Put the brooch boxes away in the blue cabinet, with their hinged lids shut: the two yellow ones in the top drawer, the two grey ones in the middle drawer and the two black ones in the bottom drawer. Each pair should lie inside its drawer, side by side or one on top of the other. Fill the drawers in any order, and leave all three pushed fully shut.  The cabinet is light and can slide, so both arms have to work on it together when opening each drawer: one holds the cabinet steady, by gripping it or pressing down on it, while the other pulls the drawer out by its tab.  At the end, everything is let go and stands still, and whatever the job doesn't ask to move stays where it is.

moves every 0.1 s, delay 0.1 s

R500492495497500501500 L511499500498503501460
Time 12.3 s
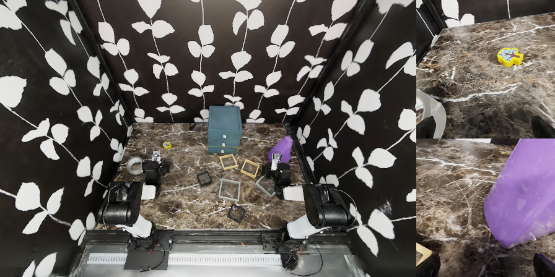C551 R595714375513550585599487492095 L428708379478541589597519515096

R500485490494499502500 L523498500497507502460
R500469481490498504500 L545496499494513504460
R500459476486498505500 L561492500492518506474
R499455467480497507500 L571490500490521508484
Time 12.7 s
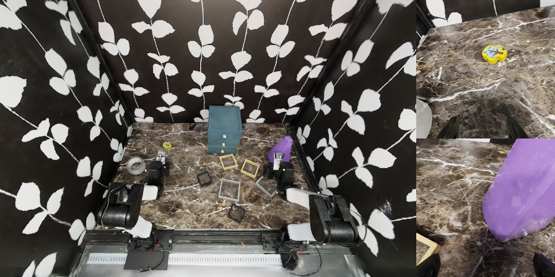C551 R596706372513553584599488493095 L438708378487545589598520505041

R497459457473496508500 L572493499488522509500
R496473453470496509500 L572498496486522510500
R494483451469496509500 L571502494485522511500
R493496457473496508500 L573503493484523511500
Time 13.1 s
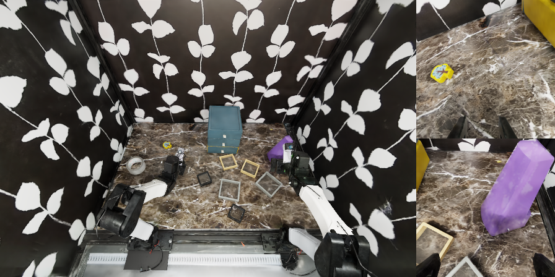C551 R597686366508564577600494495095 L464703379508551586594524477031

R493499463478497506500 L573507492484523511500
R494502474485498504500 L573511491483524511500
R495501483491498503500 L574511490483525511500
R497499491496498502500 L575511490483527510500
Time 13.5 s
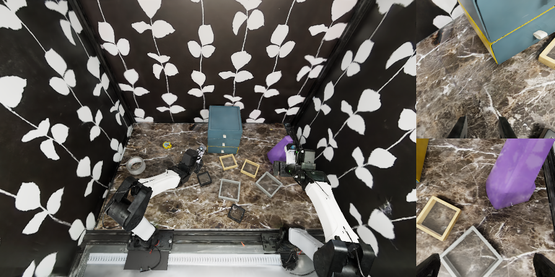C551 R596685357503578563600498497095 L490701379524561575583527452031

R498495496 L576510490483528509500
R499493499 L576513489482530508500
R499492500 L576517488481531507500
R499492501 L571523488479533506500
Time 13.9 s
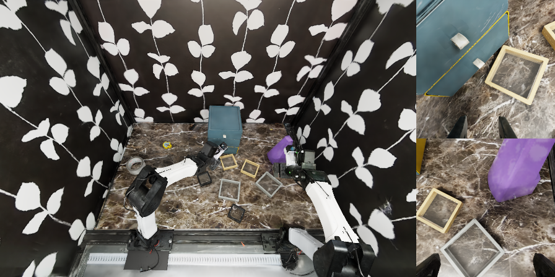C551 R595686355502580560600499498095 L516700380539572558565523428031

R499494501 L566528486478534505500
R499497501 L548533486478532504500
L534535484478529504500
L516535481483521504500
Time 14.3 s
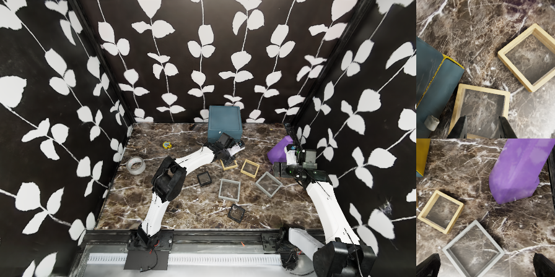C551 R595684355501579561600500499095 L538705382551580532541510409031

L505533481488514503500
L497524484492508503500
L497516490495505502500
L496514493496503502500
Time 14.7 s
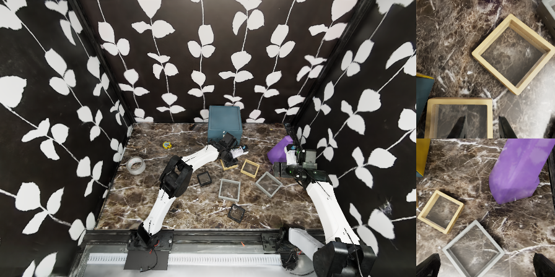C551 R595684355501579561600500499095 L542711379553583518528502404031

L496514494496502502500
L496514494496502502500
L496514494496502502500
L496514495496502502500
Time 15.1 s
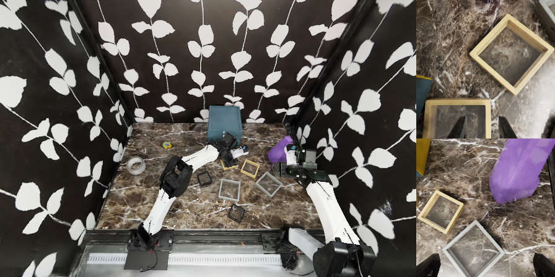C551 R595684355501579561600500499095 L542711378554583516527501404031

L496511496497501502500
L497506498
hold
L500498501
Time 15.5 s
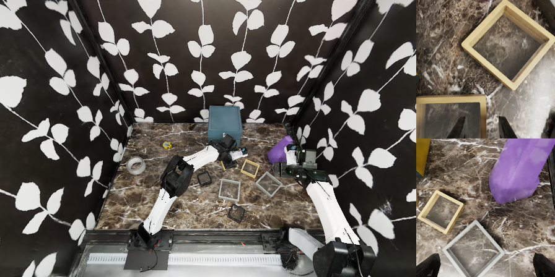C551 R595684355501579561600500499095 L541715377552584513526499403031

L500497501
L500497501
L500498501
L500498501
L500498501
L501498501
L501498501
L501498501
L501498501
L501498501
L501498501
L501498501
L501498501
L501498501
L500506500
L500513499
L499517499
L499520499
L500520501
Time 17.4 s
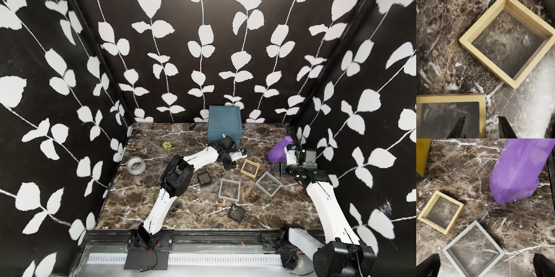C551 R595684355501579561600500499095 L540717376552584513526499403031

L501522502
L498529499499500502500
L495534497497499504500
L493535496496499506500
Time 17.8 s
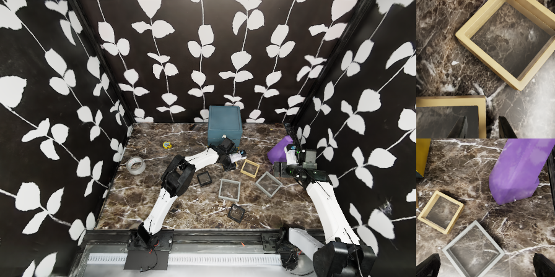C551 R595684355501579561600500499095 L541722376552584513526499403031

L491535495496499507500
L490537494495499508469
L489539493495498509469
L487539489493499509488
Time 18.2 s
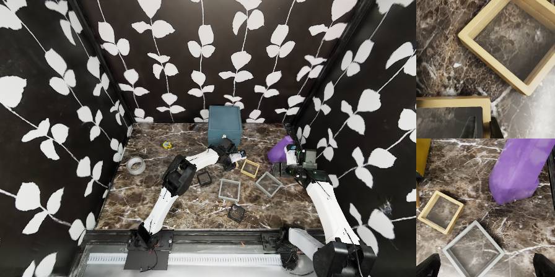C551 R595684355501579561600500499095 L541723378553583514526500404010

L486541487493499510495
L488532489494499508495
L491523490496499506495
L494509492497500503495
L497495495499500501495
L496482495
L496469494
L497465495
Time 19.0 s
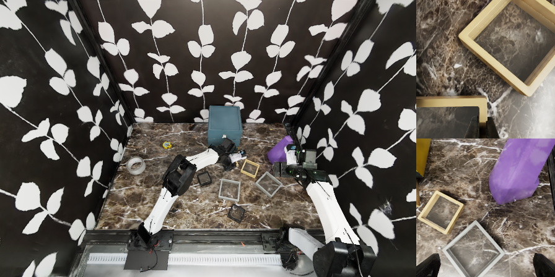C551 R595684355501579561600500499095 L541722378553584514526499404007

L499461498
L501465500
L501473499
L501479499
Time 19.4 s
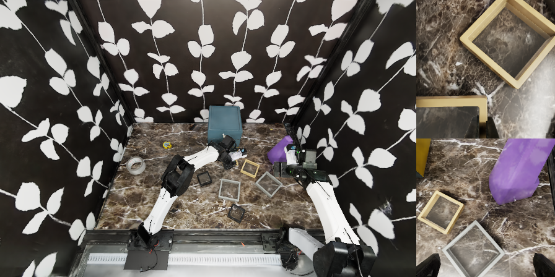C551 R595684355501579561600500499095 L540717377551585512526498404007

L502481500
L502481501503500498495
L503480501503500497495
L503481502503500497495
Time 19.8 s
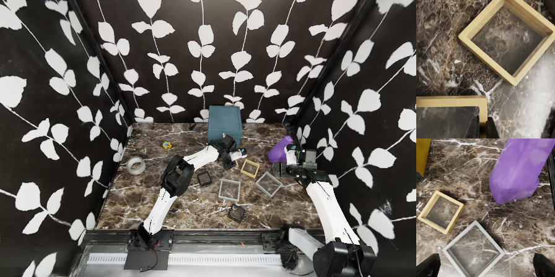C551 R595684355501579561600500499095 L540716376551585511526497404007

L503486502
L502494501
hold
L501503499
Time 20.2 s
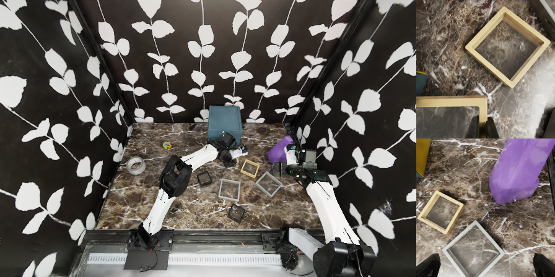C551 R595684355501579561600500499095 L540712377553584514526499403007

L501503499
L500503500
L500503500
L500503500
L500503500
L500503500
L500503500
L500503499
L500503500
L500503500
L500503499
L500503499
L500503499
L499503499
L493502494499501501494
L487501490498502501494
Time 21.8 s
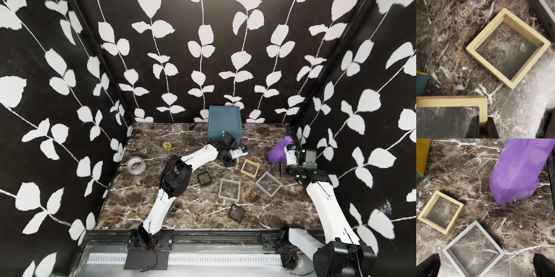C551 R595684355501579561600500499095 L540712377553584514526500403007

L481498485498504500495
L478487486500505498494
L472478489503506496494
L469476490504507496494
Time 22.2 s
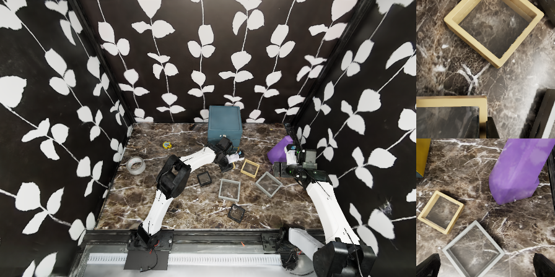C551 R595684355501579561600500499095 L534716371551586508524495403007

L457479487503509496494
L449481485503510497494
L437484484503511497494
L432484485503511497494
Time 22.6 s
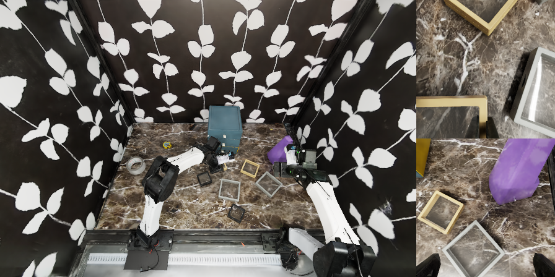C551 R595684355501579561600500499095 L520712366553585506519495402007

L427486485503512498494
L424489484502513498494
L425496482502515499494
L426502479501515499494
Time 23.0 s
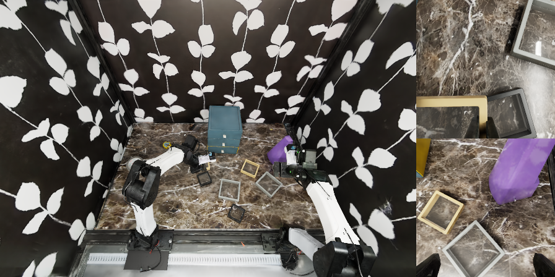C551 R595684355501579561600500499095 L495709365555583506514498401007

L440512478500516500494
L453518478500516500494
L475521481499514499494
L489524484498511499494
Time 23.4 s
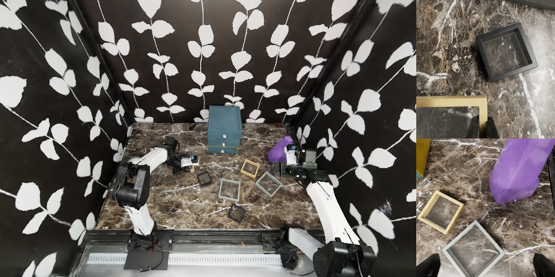C551 R595684355501579561600500499095 L475712363554584504505502400007

L497525487497507499494
L500525490497504499494
L500516493497503498494
L500509495498502498494
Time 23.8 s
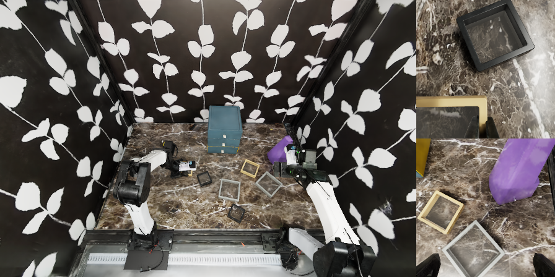C551 R595684355501579561600500499095 L473719361554584500499501400007

L500504495498502498494
L500503494497501498494
L500503493496501499494
L500503492496501499494
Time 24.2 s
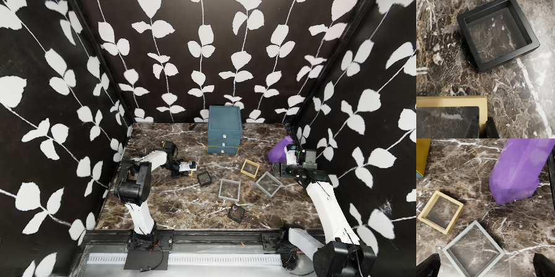C551 R595684355501579561600500499095 L473720362554584501498503400007

L499504492496501499494
L499503492496500499494
L499503494496500500494
L500501496
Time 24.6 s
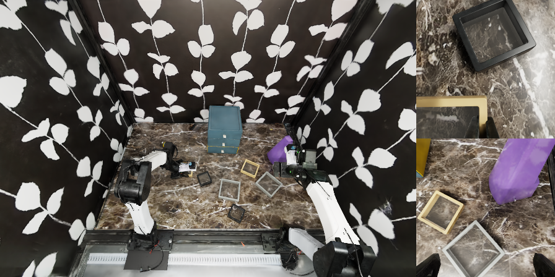C551 R595684355501579561600500499095 L473721360555583499497501400007

hold
hold
L501498502
L501498503
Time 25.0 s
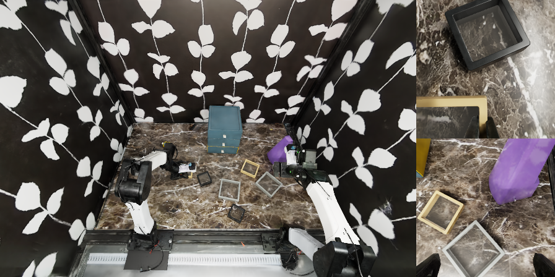C551 R595684355501579561600500499095 L473721359555583497497498400007

L501498503
L501498503
L501498503
L500498502
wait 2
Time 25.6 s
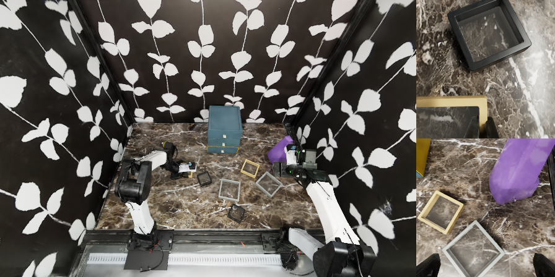C551 R595684355501579561600500499095 L473721359555583497497499400007

hold
R491500503502500500460 L500500501501500500518
R481499507504500500460 L500500500501500500518
R462498515509501500460 L500492501501500500515
R450495522513502500480 L500483500
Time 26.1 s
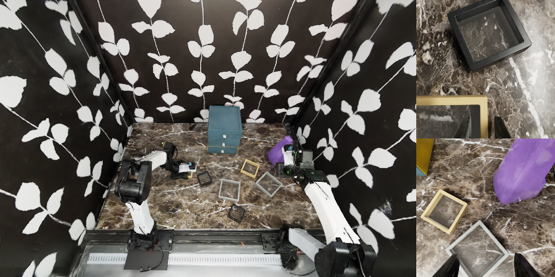C551 R591685356500579561600499502052 L473721360555583497497499400024

R442492528517505500489 L500472501
R441490533520508501500 L501463501501499499500
R441489536522510502500 L506449509503492496500
R442487537523511503500 L512440515504486493500
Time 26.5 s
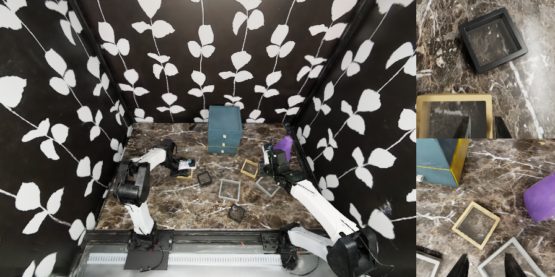C551 R568687362497572570600497508037 L473714361555583499498501400025

R442484538524512504500 L520432525505480491476
R440480539525512504500 L526428533504477489476
R439473540527511505500 L531429540503475487492
R438468540528510507500 L531432544503474486500
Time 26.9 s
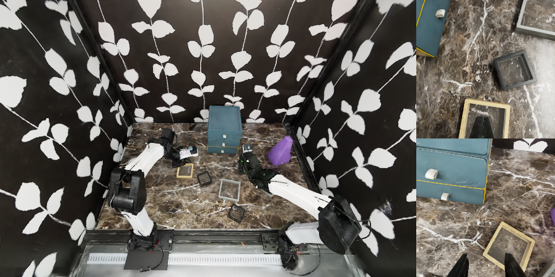C551 R547691370500561579600492506037 L479694370560578515514508401000

R447467536526509508500 L532434548503473486500
R455470531522509508500 L532435552503472485500
R468473524518508507500 L533441560503471485500
R476475518515507506500 L532450565502470485500
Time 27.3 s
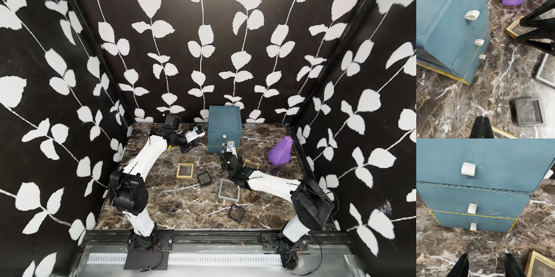C551 R530688379502545589600493501037 L490671383566568532537508407000

R486479511511505505500 L533464570502470485500
R493483508508504504500 L533472573503470485500
R496485506506503503500 L529484570504472487500
R496487505504503503500 L525492566505474488500
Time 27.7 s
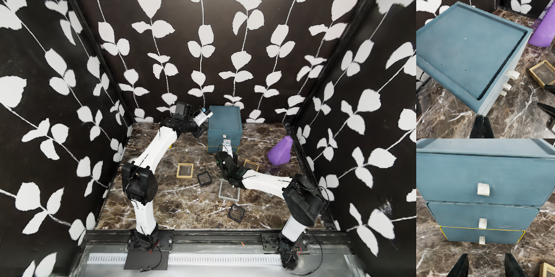C551 R526686382504538593600496498037 L502661401565559548558502419000

R496489504503502502500 L516497553506478490500
R496490504503502502500 L511497543507482492500
R497493502 L504492530507487494500
R498497501 L502486522508491495500
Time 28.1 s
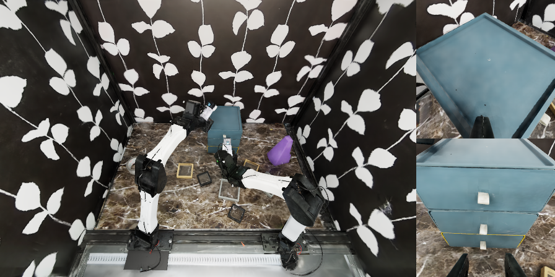C551 R525683383505535593600497496037 L508664414560556558571497429000

L500485516507493496500
L500486514507495497500
L500488513506495498500
L500488512507496498500
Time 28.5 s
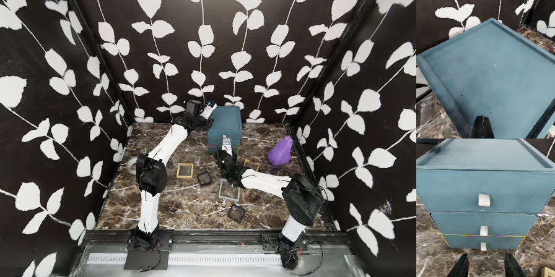C551 R525683383505535594600498495037 L508663416559554560573497432000

L501491511506497498500
L501496507504498499500
L501500504
L501502501
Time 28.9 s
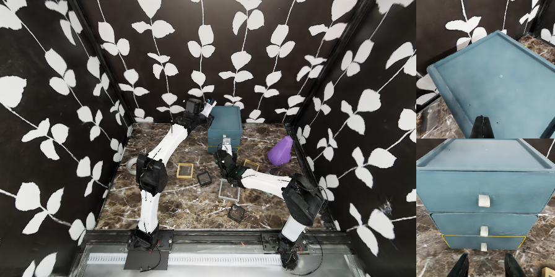C551 R525683383505535594600498495037 L508660419558549565575499434000

L501504500
L500504499
L500504499
L500504499
L500504499
L500503499
L500503499
L500503499
L500503499
L500502499
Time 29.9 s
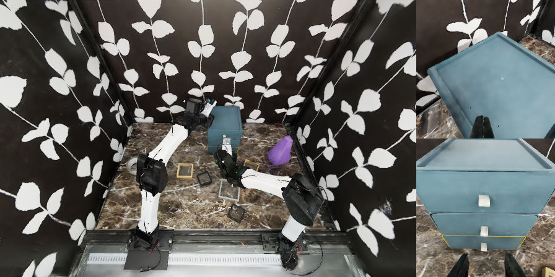C551 R525683383505535594600498495037 L508660419557549566575500434000

L500502499
L499502499
L499502499
L499502499
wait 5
